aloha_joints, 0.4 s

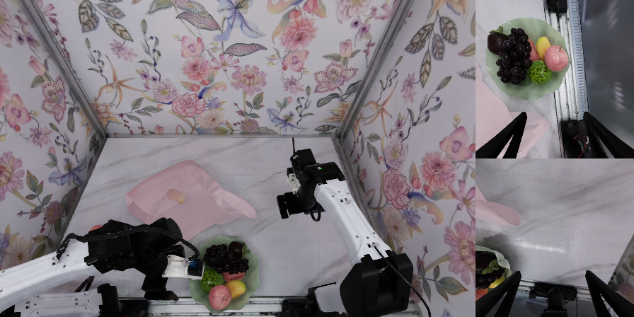R joints 11 80 73 -75 1 0, 254 -254 171, 15 2 -99, 18 -98 1, 92. L joints -64 61 57 -67 16 28, 53 89 170, -10 -40 -91, -99 10 7, 82. Camera -127 -62 884, 64 -1 -77, 0 -100 1
[-1.125, 1.067, 1.001, -1.175, 0.272, 0.493, 0.87, 0.193, 1.395, 1.278, -1.311, 0.011, 0.009, 0.98]

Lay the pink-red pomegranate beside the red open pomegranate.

[-1.284, 1.192, 1.067, -1.045, 0.171, 0.382, 0.88, 0.193, 1.395, 1.278, -1.311, 0.011, 0.009, 0.98]
